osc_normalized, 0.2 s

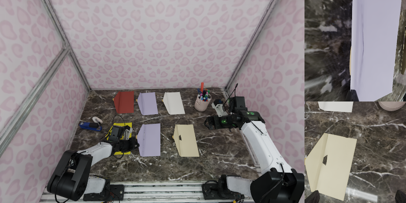R 299 -280 193, 44 24 -87, 21 -97 -16, 90. L 243 145 32, 28 -64 -72, -2 -75 66, 0. Camera -114 55 890, 63 0 -77, -1 -100 0

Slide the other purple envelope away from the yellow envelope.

[0.000, 0.000, 0.000, 0.000, 0.000, 0.000, -1.00, -0.002, -0.013, -0.004, -0.026, 0.000, -0.007, 1.00]
